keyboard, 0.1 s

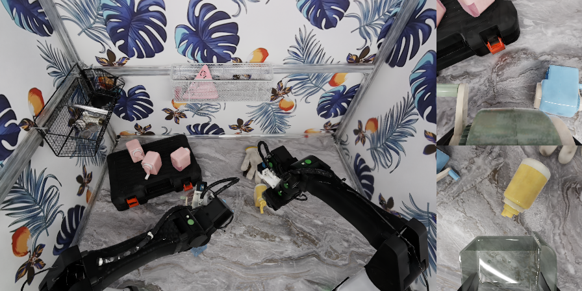R 193 707 396, -9 97 21, 84 -4 54, 54. L -73 718 360, -14 70 70, 98 18 1, 80. Camera 872, 0 74 67, 100 0 0

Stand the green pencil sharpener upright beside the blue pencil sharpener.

R> d3 r1 s2 x41 L> d12 i3 e1 x41
